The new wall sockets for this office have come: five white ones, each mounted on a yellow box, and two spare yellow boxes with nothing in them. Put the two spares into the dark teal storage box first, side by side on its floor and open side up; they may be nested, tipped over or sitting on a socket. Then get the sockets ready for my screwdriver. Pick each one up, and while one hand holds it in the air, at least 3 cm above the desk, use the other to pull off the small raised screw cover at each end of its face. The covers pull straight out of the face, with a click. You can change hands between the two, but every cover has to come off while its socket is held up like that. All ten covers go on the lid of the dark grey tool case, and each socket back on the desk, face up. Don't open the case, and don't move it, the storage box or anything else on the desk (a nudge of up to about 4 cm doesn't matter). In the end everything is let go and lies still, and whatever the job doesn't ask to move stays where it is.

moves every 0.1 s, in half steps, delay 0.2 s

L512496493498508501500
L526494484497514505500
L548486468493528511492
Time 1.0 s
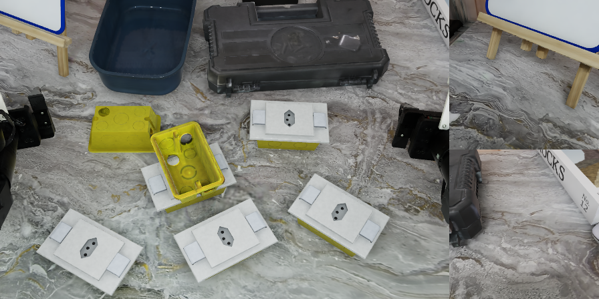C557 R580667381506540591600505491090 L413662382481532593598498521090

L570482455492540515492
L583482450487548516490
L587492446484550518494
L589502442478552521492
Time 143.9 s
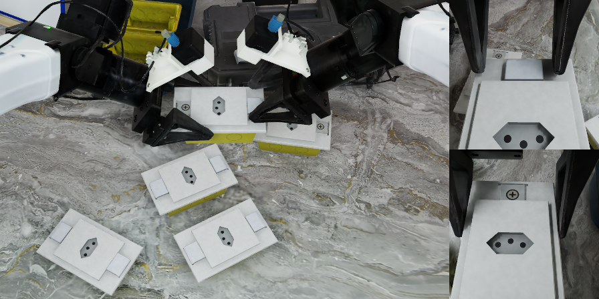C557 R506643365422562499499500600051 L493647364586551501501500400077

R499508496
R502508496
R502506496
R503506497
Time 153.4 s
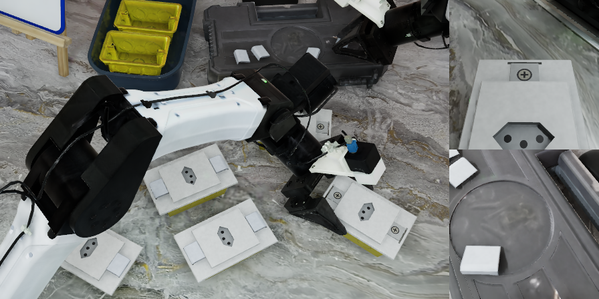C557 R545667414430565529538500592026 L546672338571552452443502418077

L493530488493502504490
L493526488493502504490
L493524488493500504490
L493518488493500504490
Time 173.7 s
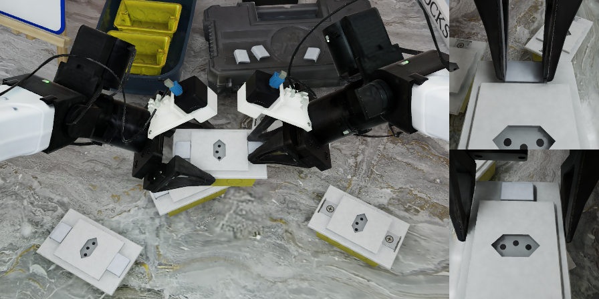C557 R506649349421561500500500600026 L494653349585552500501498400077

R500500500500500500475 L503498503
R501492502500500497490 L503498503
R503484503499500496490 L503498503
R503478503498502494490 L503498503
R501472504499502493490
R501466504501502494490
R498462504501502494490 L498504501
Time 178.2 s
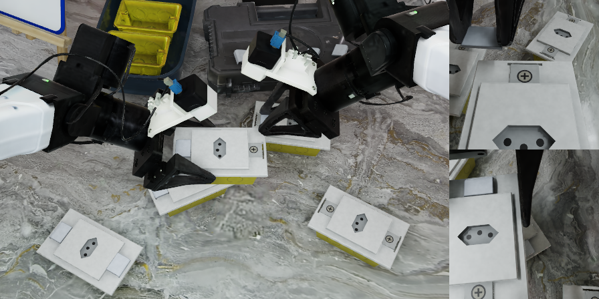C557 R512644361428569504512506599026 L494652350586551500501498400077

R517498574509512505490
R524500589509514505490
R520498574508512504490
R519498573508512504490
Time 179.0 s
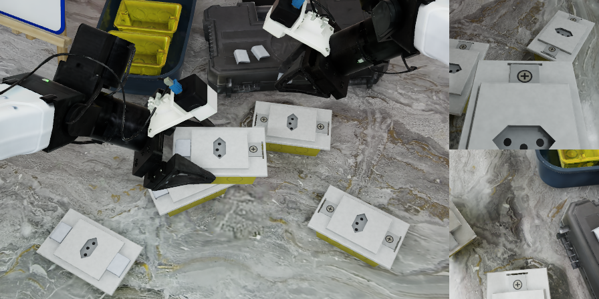C557 R519648383428568517526504596026 L494652350586552500501499400077

R521500576507516502490
R527500592507518502490
R525502578507516502490
R526504575504516502490
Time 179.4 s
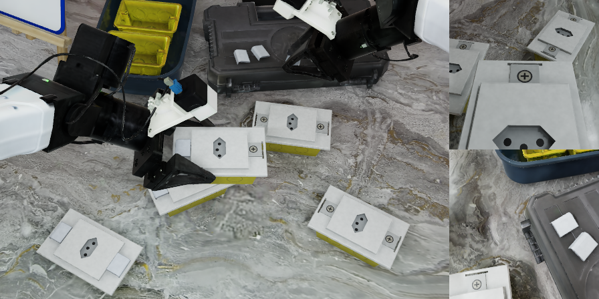C557 R522651394430567523534503594026 L494652350586552500501499400077

R527504576504516502490
R528502591507518502490
R527504574504516502490
R527508571504518502490
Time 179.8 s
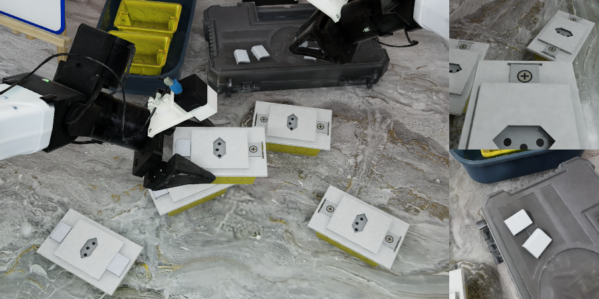C557 R526653405431567529541502591026 L494652350586552500501499400077

R527510576504518502490
R529510588507520502490
R529528582506518501490
R528544568504514502490
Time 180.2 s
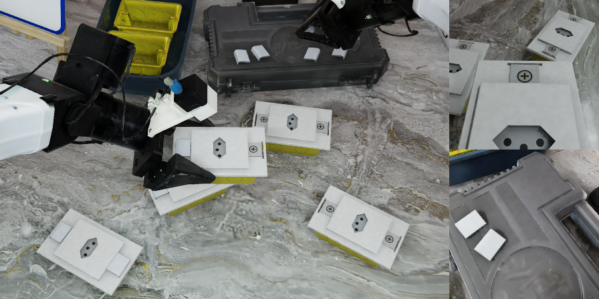C557 R530656416434566535549502587026 L494652350586552500501499400077

R519550544504510502490
R509550529504506502490
R504532517506504501490
R503524513506502501490
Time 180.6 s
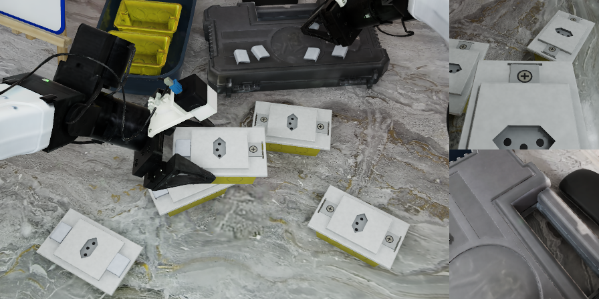C557 R533664423436567539554503584026 L494652350586552500501499400077

R503518510
R502514509
R502512506503500500514
R503512503501500502514
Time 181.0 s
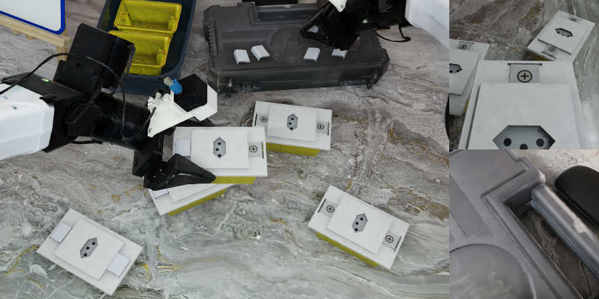C557 R533666424436566540554501584026 L494652350586552501501499400077

R503514503500500500513
R503514503
R503512503
R501506502
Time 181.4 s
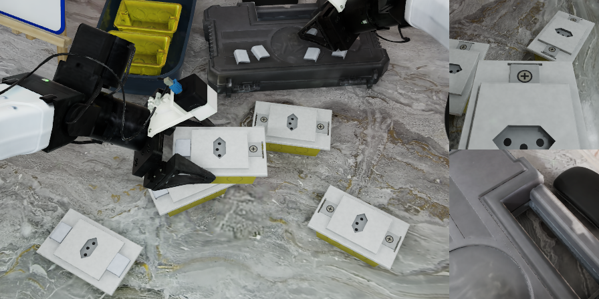C557 R533667424436565540554501584039 L494652350586552501501499400077

R503476500
R500452497
R496420470501494502508
R488390445504486505508
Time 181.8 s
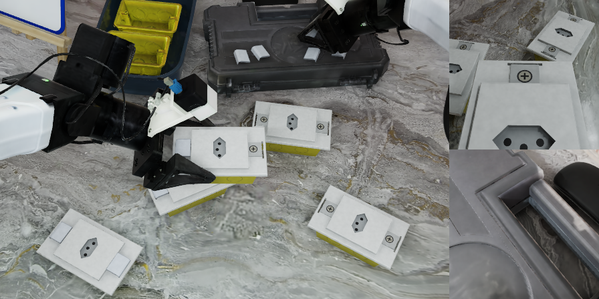C557 R533668424436566540554502584039 L494652350586552501501499400077

R482382422508480506516
R476380408510476510512
R474394402510472510507
R476422424509476508500
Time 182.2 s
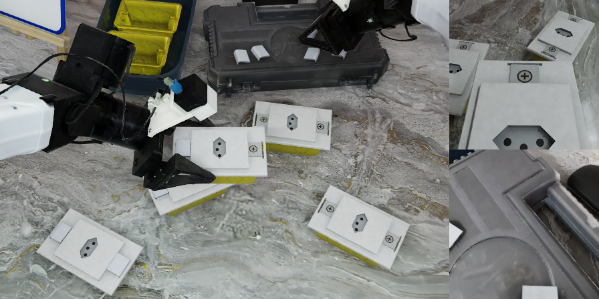C557 R533658416434566536550504586058 L494652350586552501501499400077

R475436422506476508512
R474438415506474508512
R471430402506472508507
R472428419509476508500
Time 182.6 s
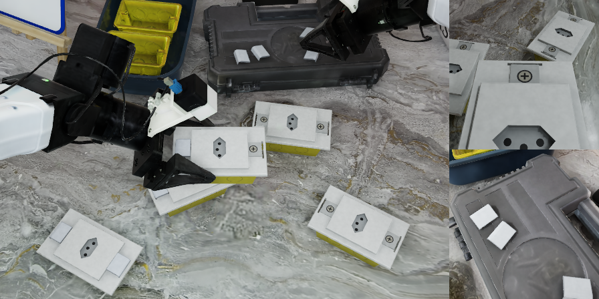C557 R531653406429564530543505590069 L494652350586552501501499400077

R467428416510474510511
R462436410508474509510
R460444395505472509506
R464446416506476508500
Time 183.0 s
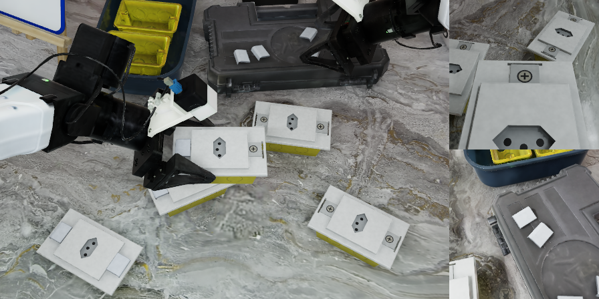C557 R529647396425561525535504594080 L494652350586552501501499400077

R465448414508476509500
R463452411508476509500
R459458394508474509500
R463456414508478509500
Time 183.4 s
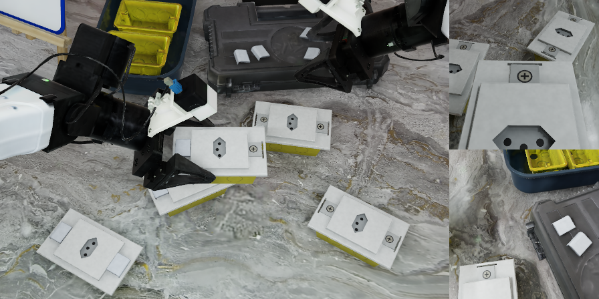C557 R526645385422560519527505596080 L494652350586552501501499400077

R462458417508478509505
R461464415508478509505
R458472400508476509500
R464468416508480509500
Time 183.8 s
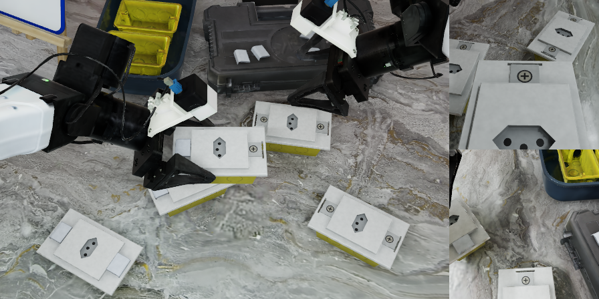C557 R521643373420558512518505598085 L494652350586552501501499400077

R463462421510480510500
R463464421510478512500
R458472405509476511500
R466472424507480512500
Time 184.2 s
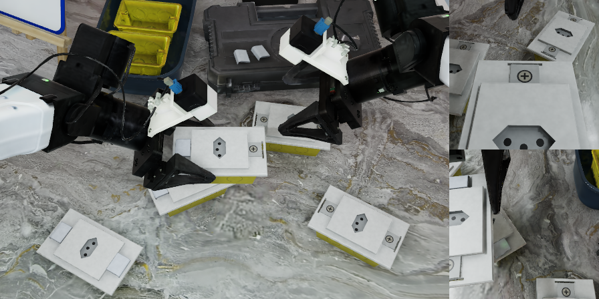C557 R516643361418557506510504599085 L494652350586552501501499400077

R463478443509484511500
R460488461508488509500
R452502467506492508500
R452504477505496506500
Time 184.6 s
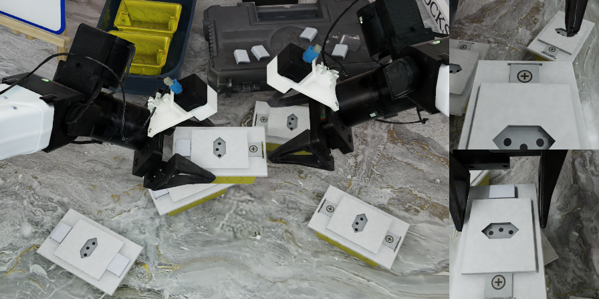C557 R511644352416555500502503600085 L494652350586552501501499400077

R467494491505498506500
R472494500507500505500
R473498502505502503500
R471508496
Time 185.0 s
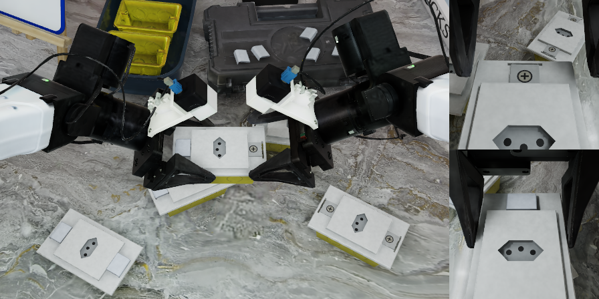C557 R506647350415553499500502600085 L494652350586552501501499400077

R476510494
R482506497
R483504498
R481504495
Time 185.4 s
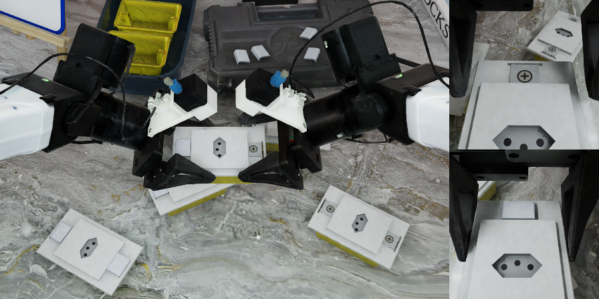C557 R503649350415552499500501600085 L494652350586552501501499400077

R479508494
R481508493
R485504494
R491498495
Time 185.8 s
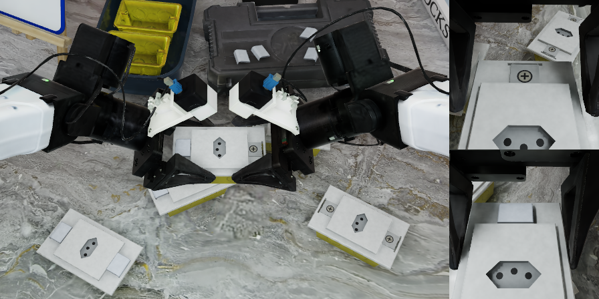C557 R500651350415552500500501600085 L494652350586552501501499400077

R493494495
R494494492
R494496492
R494496492
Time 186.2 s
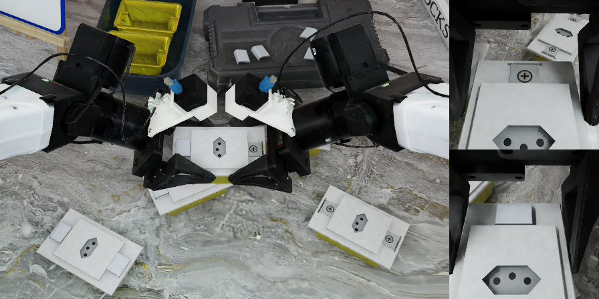C557 R500651350415552500501501600085 L494652350586552501501499400077

R495496494
R499496496
R500496497
R500496497
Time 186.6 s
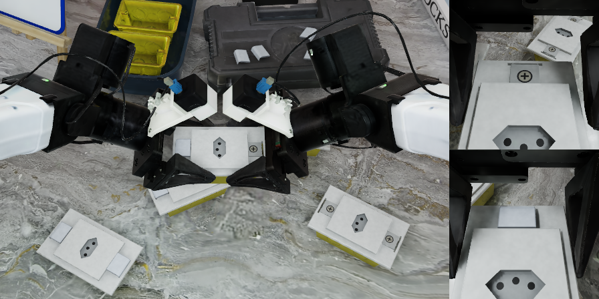C557 R499651349415553500500501600085 L494652350586552501501499400077

R500494497
R502494499
R500494500
R502494499
R500494500
R500494500
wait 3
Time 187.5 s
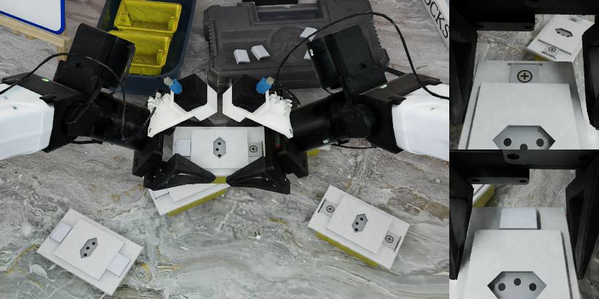C557 R499651349415553500500501600085 L494652350586552501501499400077

R500498500500498500460
R500498500500498500460
R499498498500498500460
R499498498498498501460
R499498498498498501460
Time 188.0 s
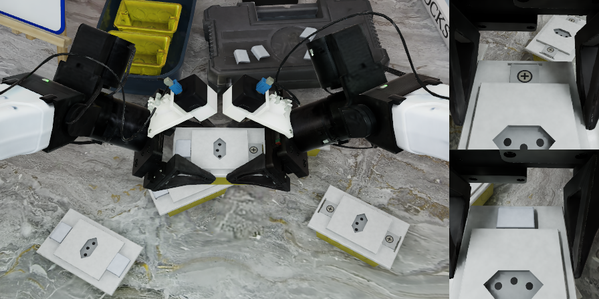C557 R499651349415553500501501600077 L494652350586551500501498400077

L500502503502500499514
L500502503502500499513
L500502503502500499512
R497494503 L499506496
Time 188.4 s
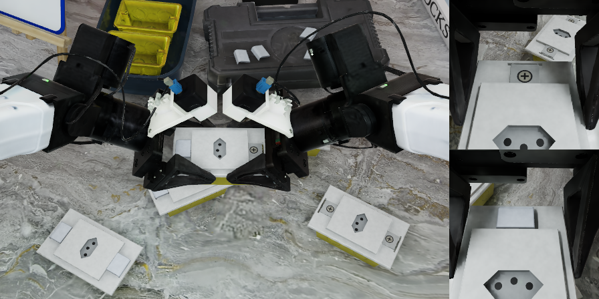C557 R500651349416554499501503600077 L494652350586551501501499400088

R497494505 L499506496
R495494504 L499506496
R495494504 L486488496
R495494504 L475470492
R497494505 L464454491497500505500
R498496507 L460446492496500508500
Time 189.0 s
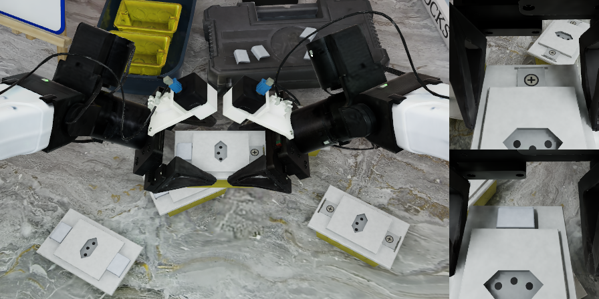C557 R499651348415553498500503600077 L494651350586551501501500400089

R498500504 L470464491495502507500
R500504503 L474490485489502512500
R501504504 L476512481486502517500
R501504502 L476516484487500521477
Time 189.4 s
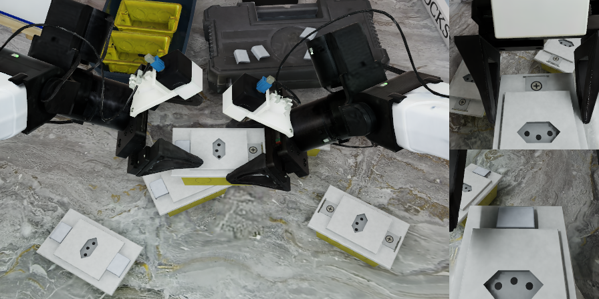C557 R499650349415552499499501600077 L490641351586552503501505400089

L474516490489498525477
L474524493490498526469
L474532493492498525481
L479542494491498520489
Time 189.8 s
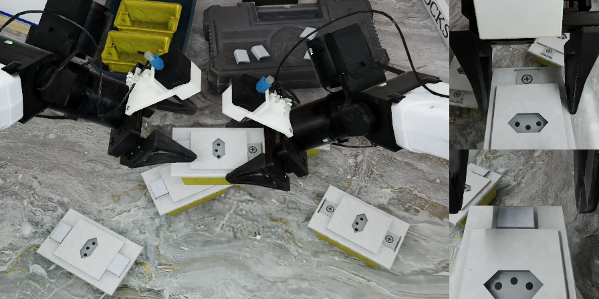C557 R499650349415552499499501600077 L488640350582557502500503400058

L485548494490498516500
L489548493489498512500
L492548494488498510500
L492552494488498510500
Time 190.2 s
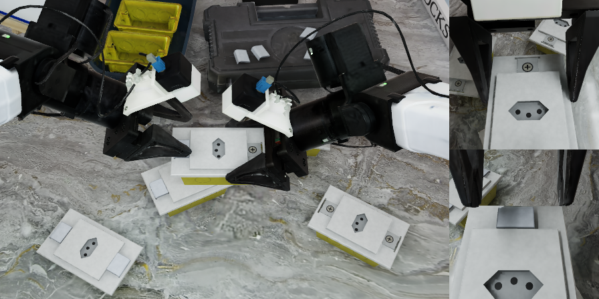C557 R499650349415552499499501600077 L486642350579561503500504400047

L495554494488498510500
L495556494489498509500
L495554494489498509500
L493548495488498507500
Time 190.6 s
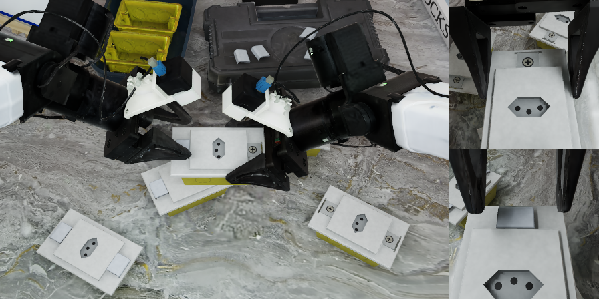C557 R499650349415552499499501600077 L486644350579561503500504400047

L493540495488498507500
L492538494488498507500
L494536492488498507500
L492538491488500507500
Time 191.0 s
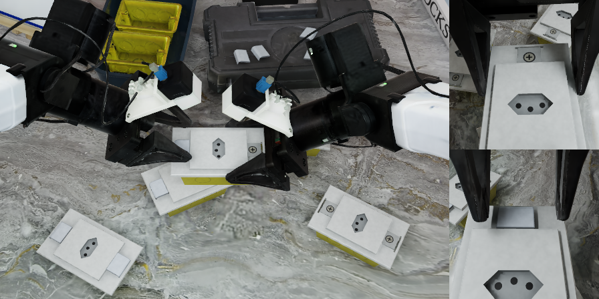C557 R499651349415552499499501600077 L486645350579561503500505400047

L494532492488500507500
L495522494492498506500
L496512493495500504500
R499496498 L495510494495498504500
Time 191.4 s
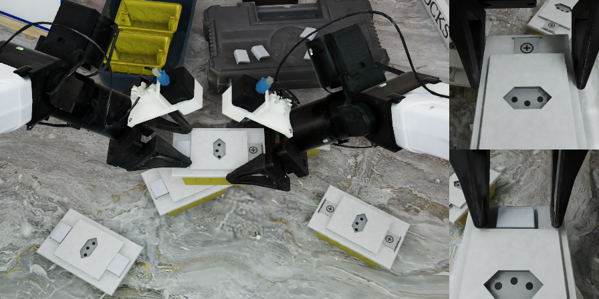C557 R499651349415553499500501600077 L486649350578563501500501400047

R499496498 L493508495
R499496498 L495508494
R497494500 L496506495
R497494500 L496506495
R497494500 L496504498
R497494500 L497502500
R497494500 L499502498
R497492500
R497494500
R497494500
R497494500
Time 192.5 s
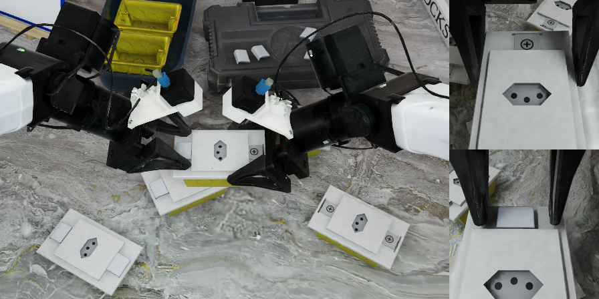C557 R499652349416554499500502600077 L486650350578563501501500400047

R497494500
R497494500 L499500498501500502460
R497494500 L499500498501500502460
R497492500 L500500503503500500472
R497494500 L500498503503502500475
R497494500 L500498503503502500475
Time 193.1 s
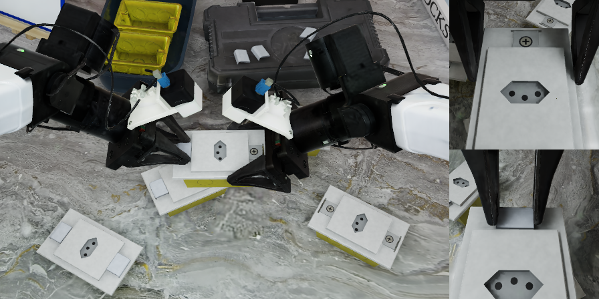C557 R499652349416554499500502600077 L486650349577564500502498400026

R497494500 L500498503503502500475
R498494501 L500490503
R498494501 L500482503503500503490
R497494500 L500474503501500504490
R497496500 L501468504499500506490
L503464503499498506490
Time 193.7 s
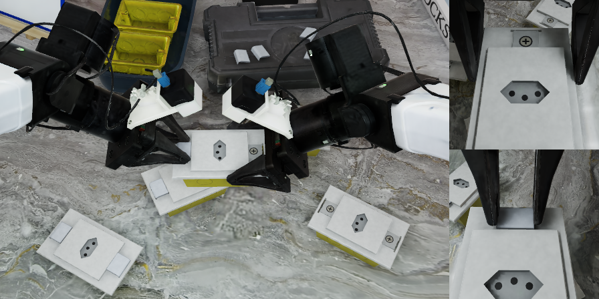C557 R499651349415553499500502600077 L485649349576565500502498400026

L504462505
R504506499 L505458503500498503490
R504508499501502494490 L507454505501498502490
R507512499499502493490 L508450506501498502490
